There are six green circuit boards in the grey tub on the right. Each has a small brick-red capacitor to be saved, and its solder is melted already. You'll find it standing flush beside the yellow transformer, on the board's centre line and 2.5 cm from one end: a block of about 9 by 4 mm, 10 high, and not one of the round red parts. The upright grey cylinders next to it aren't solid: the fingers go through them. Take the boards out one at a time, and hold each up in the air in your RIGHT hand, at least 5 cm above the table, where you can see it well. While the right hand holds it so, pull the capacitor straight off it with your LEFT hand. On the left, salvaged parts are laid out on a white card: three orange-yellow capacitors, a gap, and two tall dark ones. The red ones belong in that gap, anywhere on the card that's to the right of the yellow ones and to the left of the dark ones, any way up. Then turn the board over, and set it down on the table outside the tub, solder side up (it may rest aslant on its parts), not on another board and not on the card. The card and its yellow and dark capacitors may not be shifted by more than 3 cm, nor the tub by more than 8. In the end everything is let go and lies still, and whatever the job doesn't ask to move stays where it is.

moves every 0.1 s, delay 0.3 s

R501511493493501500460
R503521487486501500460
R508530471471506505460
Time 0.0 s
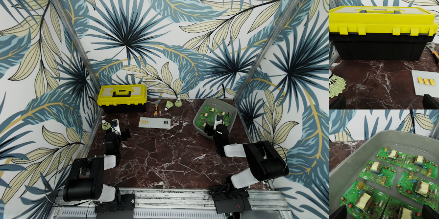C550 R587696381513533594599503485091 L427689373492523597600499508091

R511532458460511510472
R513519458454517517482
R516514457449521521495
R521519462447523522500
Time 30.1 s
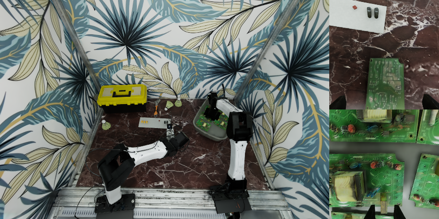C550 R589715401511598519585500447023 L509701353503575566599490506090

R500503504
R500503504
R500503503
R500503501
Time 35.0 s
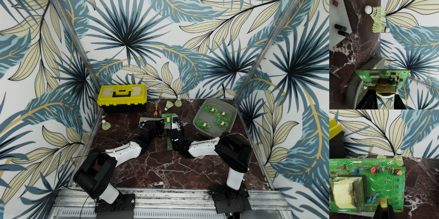C550 R518684376497517598600500503007 L499679375545535582497409541023

R500497500
R500498500
hold
hold
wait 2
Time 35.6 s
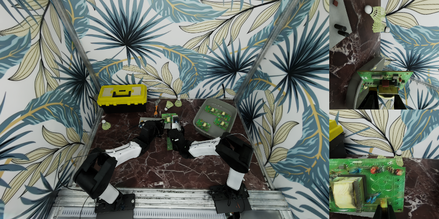C550 R518683376496517599600501504007 L499679375545535582497409541023

L501501503500501501500
L502503505500501503500
L504504510500501503500
L504504513500501503500
L503505512500500503500
L502505510500500503500
L501503505
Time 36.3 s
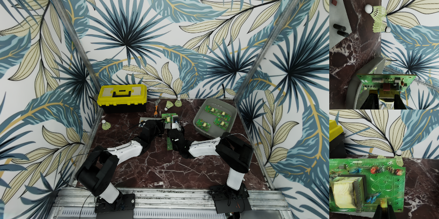C550 R518683376496517599600501504007 L500680377546536581497409542023

L500500503
hold
L499499501
hold
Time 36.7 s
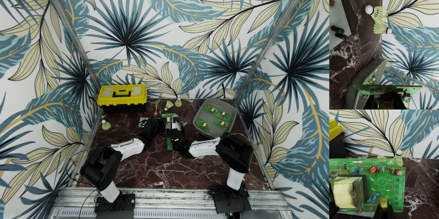C550 R519683376496517598600500504007 L501681379545537581498409542023

hold
hold
hold
hold
hold
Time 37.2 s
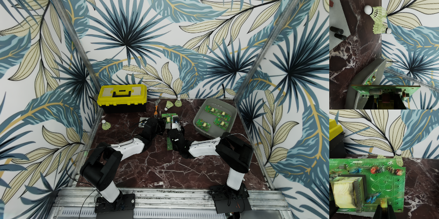C550 R519683376497517598600500503007 L501681380545537581499409542023

L500501500500500500478
L500501500500500500478
L499499497500500500493
L498498494500501500494
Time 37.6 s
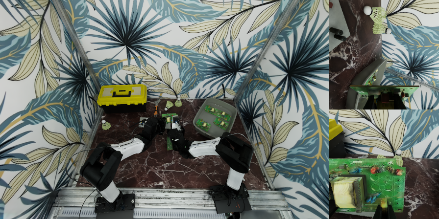C550 R519683376496517598600500504007 L501681380545537581500409541015

L497495487501501499494
L495493481501501499494
L493491475502501499494
L492490474502501498494
L494492478
L497494481501501499494
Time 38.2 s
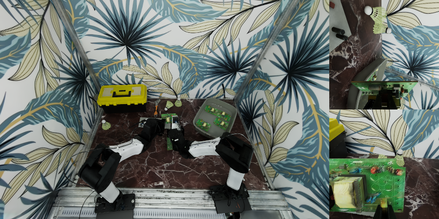C550 R518684376495518598600500505007 L500680378545537581500409541007

L498496487
L498500490
L498502492
L498503492
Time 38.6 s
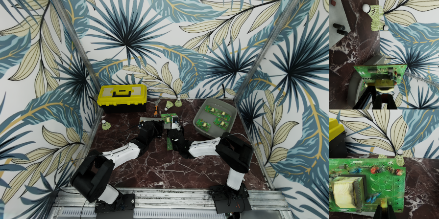C550 R518684376495518598600500505007 L498677373547534581499408539007

L498503493
L498503493
L498501495
L499499497
hold
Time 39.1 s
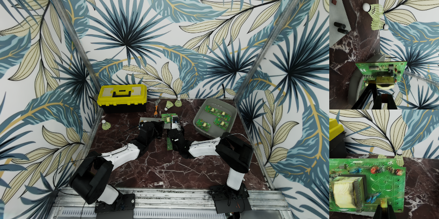C550 R518684376496517598600500504007 L498677372547534581499408539007

hold
hold
hold
hold
